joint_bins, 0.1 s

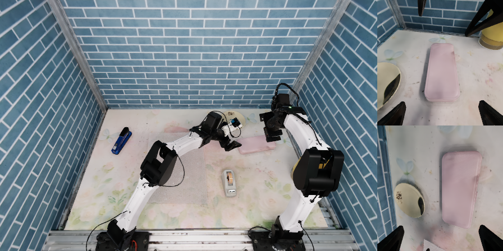R joints -4 107 95 -53 0 77, 452 -330 153, 42 -1 -91, -90 -16 -41, 93. L joints -40 141 115 -5 33 18, 436 -190 111, 18 -88 -44, -98 -21 2, 93. Camera -131 50 887, 64 0 -77, 0 -100 0

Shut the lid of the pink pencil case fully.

128 128 128 128 128 128 255 128 128 128 128 128 128 255
